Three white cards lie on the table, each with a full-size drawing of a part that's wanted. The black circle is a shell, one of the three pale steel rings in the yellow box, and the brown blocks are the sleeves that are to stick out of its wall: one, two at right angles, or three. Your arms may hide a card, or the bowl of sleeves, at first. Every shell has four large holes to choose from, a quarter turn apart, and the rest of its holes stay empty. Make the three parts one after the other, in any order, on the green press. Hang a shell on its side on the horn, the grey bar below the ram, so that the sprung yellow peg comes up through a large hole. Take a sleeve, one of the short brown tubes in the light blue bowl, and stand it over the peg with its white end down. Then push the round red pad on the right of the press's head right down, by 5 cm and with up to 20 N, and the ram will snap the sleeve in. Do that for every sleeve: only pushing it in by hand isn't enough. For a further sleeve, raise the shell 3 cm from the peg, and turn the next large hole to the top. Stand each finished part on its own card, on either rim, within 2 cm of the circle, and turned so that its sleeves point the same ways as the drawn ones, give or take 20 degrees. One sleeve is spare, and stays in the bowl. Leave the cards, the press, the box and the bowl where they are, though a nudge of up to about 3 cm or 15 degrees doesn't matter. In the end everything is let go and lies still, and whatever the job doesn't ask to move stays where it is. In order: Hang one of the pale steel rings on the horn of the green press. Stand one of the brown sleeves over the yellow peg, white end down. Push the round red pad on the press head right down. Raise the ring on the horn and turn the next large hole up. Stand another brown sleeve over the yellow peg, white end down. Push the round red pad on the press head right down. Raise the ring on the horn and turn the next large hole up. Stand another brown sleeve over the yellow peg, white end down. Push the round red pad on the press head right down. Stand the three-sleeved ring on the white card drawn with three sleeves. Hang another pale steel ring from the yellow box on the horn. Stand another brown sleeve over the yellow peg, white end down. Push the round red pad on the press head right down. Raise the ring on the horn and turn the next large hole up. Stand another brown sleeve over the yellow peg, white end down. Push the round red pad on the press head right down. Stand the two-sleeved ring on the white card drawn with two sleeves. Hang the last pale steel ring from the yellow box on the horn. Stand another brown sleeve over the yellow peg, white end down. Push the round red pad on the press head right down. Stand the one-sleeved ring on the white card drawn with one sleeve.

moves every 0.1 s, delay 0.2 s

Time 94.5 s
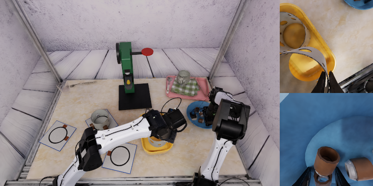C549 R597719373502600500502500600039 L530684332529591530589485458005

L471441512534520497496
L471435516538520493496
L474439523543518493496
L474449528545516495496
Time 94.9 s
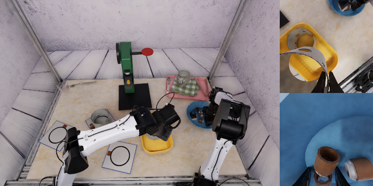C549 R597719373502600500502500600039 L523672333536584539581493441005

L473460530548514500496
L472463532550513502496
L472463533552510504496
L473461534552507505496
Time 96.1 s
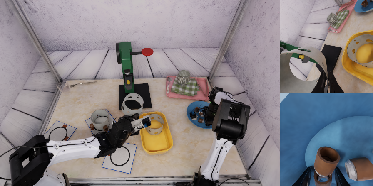C549 R597719373502600500502500600039 L492676355543528586545576452005

L490485544534494508496
L494486547533494508496
L498494547524496507496
L501496546517498504496
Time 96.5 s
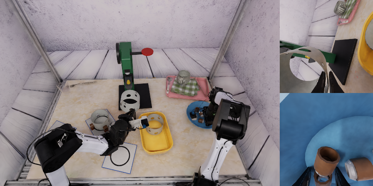C549 R597719373502600500502500600039 L486687370534512593528593478005

L499494533510499501496
L497498522506499500496
L499494510505500498496
L503490505505501497496
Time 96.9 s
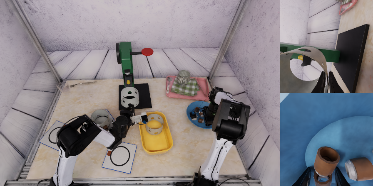C549 R597719373502600500502500600039 L483695384528508596517598487005

L506484503506501495496
L506482503506501494496
L506482503506501494496
L506482503506501494496
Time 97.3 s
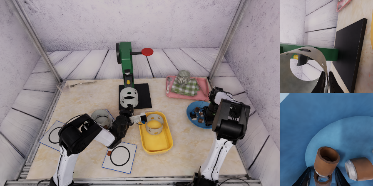C549 R597719373502600500502500600039 L482697385528509596514598486005

L506483503506501495496
L504487502505501496496
L503493500503501497496
hold
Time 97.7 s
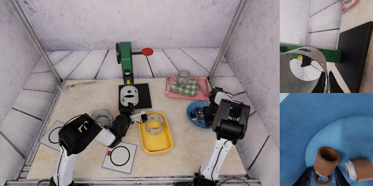C549 R597719373502600500502500600039 L483694386528505596518598490005

hold
L501503500
L501502500
L500502500
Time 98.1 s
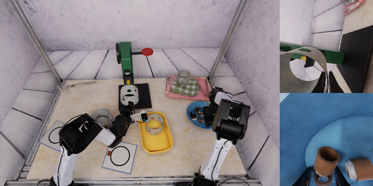C549 R597719373502600500502500600039 L484692386529502596520598492005

hold
hold
R500500500500500500471 L499509507499500501496
R500500500500500500471 L499516514499500503496
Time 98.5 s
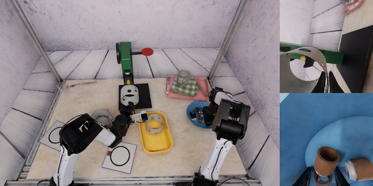C549 R597719373502600500502500600039 L484693386529502596520598492005

R500500501500500500485 L497514520500500502496
R500500500500500500485 L494506522501499502496
R500500500500500500485 L493486522503499501496
L495470521503500501496
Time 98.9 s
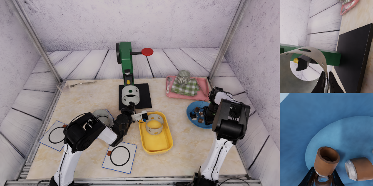C549 R597719373502600500502500600027 L484697390530504595518598490005

R498480501501501501490 L497479521
R497460501503501501490 L496490522498500503496
R491445505511509505490 L495497524498500503496
R487434511521516509490 L495504525497500504496
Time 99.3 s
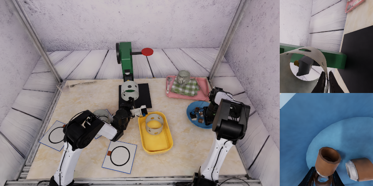C549 R597718373501600499502501600027 L484693397529501596520598493005

R469426520531522517490 L494511525497500504496
R454425526538525524490 L494518524496500504496
R441431529539523531490 L494520521497500504496
R435434533539520536490 L495517519498500503496
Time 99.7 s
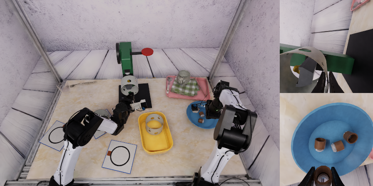C549 R592700374495598519517482597027 L483691405529500596520598494005

R432438535536514541490 L495512515500499501496
R432439534534510545490 L495509512502499500496
R430440532530504548490 L495510508
R428438530528499549490 L497513505
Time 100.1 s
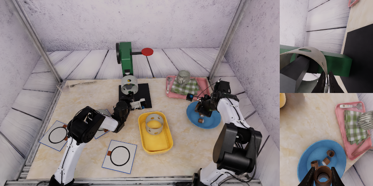C549 R575684378474581552545462581027 L482696410529501596520598493005

R428444530522493548490 L498511502
R428451529517489547490 L499507502502500500496
R428450528513485544490 L499505501
R427452526511482541490 L499504501
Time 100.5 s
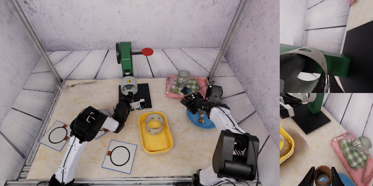C549 R555677385446551566562472573027 L482699411528499596521598495005

R424450525509480536490 L499504501
R422449523509479532490 L499503501
R424453525508480527490 L499503501
R427456526508482522490 L499503501
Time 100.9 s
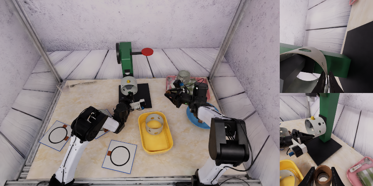C549 R532673393421524557557494582027 L482699411528498596522598496005

R439464525509488515490 L499503501
R449471524509493510490 L499503501
R465476515508497506490 L499503501
R476480510507499504490 L499503500
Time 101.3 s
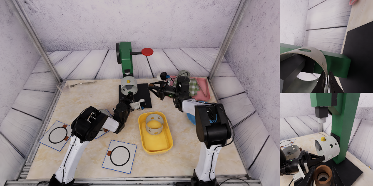C549 R509668402409508542542504591027 L482699411528497596522598496005

R488483507506501503490 L499503500
R494484508506502503490 L499503500
R496486508506502503490 L499503500
R496487507506502503490 L500503500
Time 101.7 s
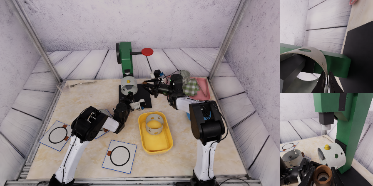C549 R502667404407505538538504592027 L482699412528497596521598497005

R496487507507502502490 L499502500
R497486507507502502490 L500503500
R497486506507502502490 L500503500
R498489504506501502490 L500502500
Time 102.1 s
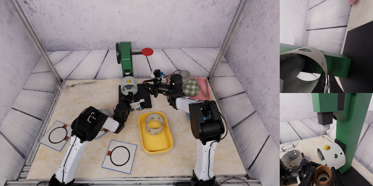C549 R502667404408505538538505592027 L482699412528497596521598497005

R499494502503501501490 L500502500
L500502500
L499502500
L499502500
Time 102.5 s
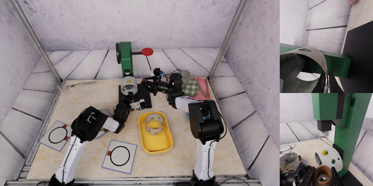C549 R502663406408501540540500592027 L482699412528497596521598497005

L500502500
R490503505499501500490 L500502500500500501524
R481506511498502500490 L500502500500500501524
R469507515 L499502500500500500518
R463509516497502499490
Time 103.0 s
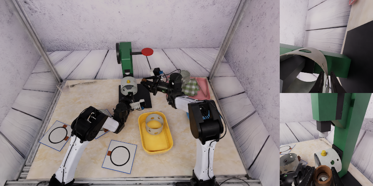C549 R500663407408501540540499592027 L482699412529497596520598497018

R466508515497501499490 L498503483498499500500
R471508513496501499490 L495504467497499501500
R479508512496502499490 L494501465499499500500
R483509511496502498490 L495488473502499498500
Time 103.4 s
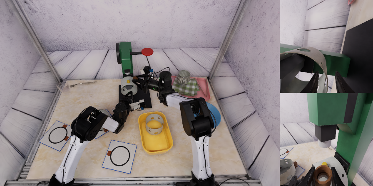C549 R488663411408500539539498592027 L480701410529499596519598495028

R485509509496501498490 L498486486503499497500
R485508508497501498490 L499481492505499496500
R489508506497501499490 L498477496506498495500
R491508505 L498477496505498496500
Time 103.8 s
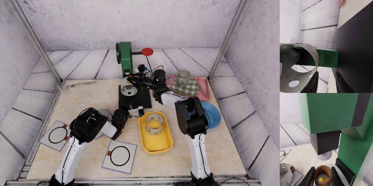C549 R481663414408500540540499592027 L479705403530503595516598491028

R495508504498500499490 L498479496504498496500
R497508504 L499480496504499496500
R499512502 L500482497504499497500
R500516500 L500487498503499497500
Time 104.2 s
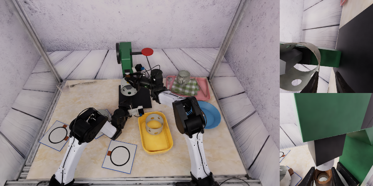C549 R478664416408500540540499592027 L479703403529502596517598493028

R500515500 L500495498
R500513500
R500511499 L501502499
R500510499
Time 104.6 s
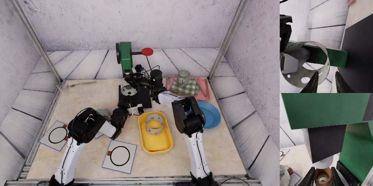C549 R478666416408500540540499592027 L478699402528497596520598497028

R500510499
R501510499
R501510499
R501510499
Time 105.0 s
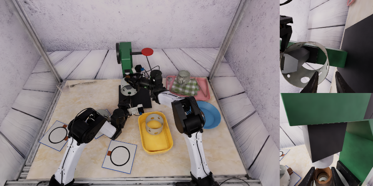C549 R478666416408500540540499592027 L479699402528497596521598497028

R500509499
R500508500
R500506500
R500504500
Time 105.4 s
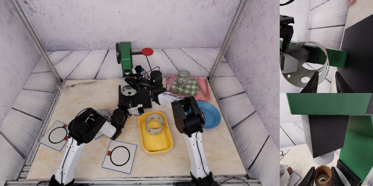C549 R478667416408500540540499592027 L479699402528497596521598497028

R500503500
R500502500
R500502500
R500502500
R500502500
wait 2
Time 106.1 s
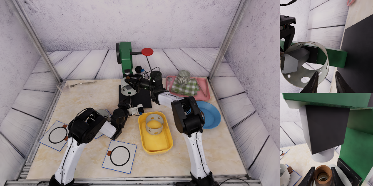C549 R478668416408501540540500592027 L479699402528497596521598497028

hold
hold
hold
hold
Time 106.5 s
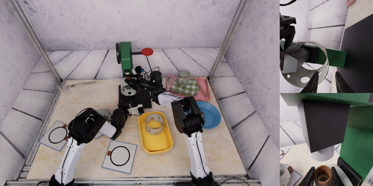C549 R478668416408502540540501592027 L479699402528498596520598496028

hold
R500499500501500500522
R500499500501500500522
R500499500501500500517
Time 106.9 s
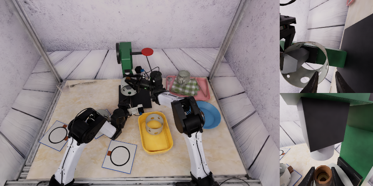C549 R478669416408502540540501592029 L479699402528498596520598496028

R500497500
R500496499
R500496499
R500496499
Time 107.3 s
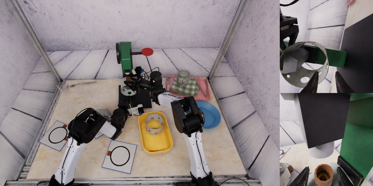C549 R478670416408502540540501592047 L479699402528498596520598496028

R500496500
R513479492504499502500 L490486495501496484500
R525463485507498503500 L479473490502491468500
R538455480506500502500 L471468485502486449500
R547444478506503502500 L468465484502481436500
R550437476504509501460 L474471489502480430500
R549439474499514499460 L478479493501479429500
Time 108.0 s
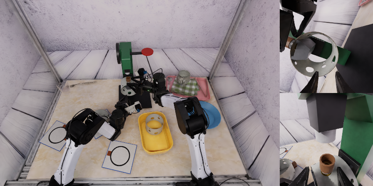C549 R484669412409504540540502591047 L474694400518494598547588497028

R542436475497517498480 L482488498500481436500
R539434479496519498500 L485493501499483444500
R530425488497520498500 L485494508499487461500
R524420495497521499500 L483496515498490476500
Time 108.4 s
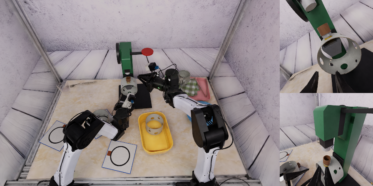C549 R498649403414503551551501586006 L473686397495491599591541508028

R516432518496519498500 L486502517498494488500
R511445533495518498500 L488508516497497495500
R511463546495515498500 L491509511498498498500
R512482556494513498500 L495510507
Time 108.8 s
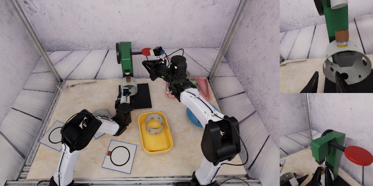C549 R504623402424502565565499576006 L471683401484495599597516516028

R512499558494508498500 L497510504
R514502555496504499500 L497511504497499502500
R515500543501501500500 L497511504497499502500
R513497531505498501500 L497511504497499502500
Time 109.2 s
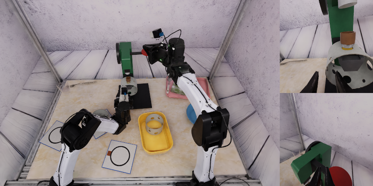C549 R505615419431503572572500569006 L470683402483495598598513517028

R504508509505489500500 L497509503
R496515494504482500500 L498509503
R494523482505471500500 L499509501
R494532476504462499500 L500506501
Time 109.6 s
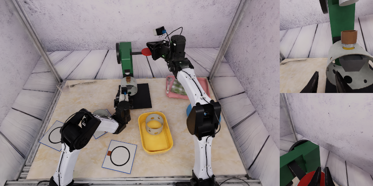C549 R509620430431504573573500569006 L469683403483496598597514518028

R496538477503458499500
R497547481500458498500
R495559489490466497500
R493569496480475497500
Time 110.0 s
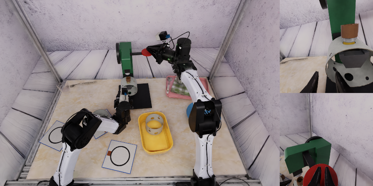C549 R508623426411498546546492588006 L469686403482498598597516518028

R495583505471486496500
R497597513464495495500
R498604515461499494500
R498610516459501493500
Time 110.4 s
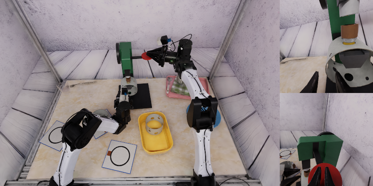C549 R508630424403499526526491596006 L469686403482497598597516518028

R498612516459502493500
R498619517457503493500
R498617517458504493500
R498618517458504493500
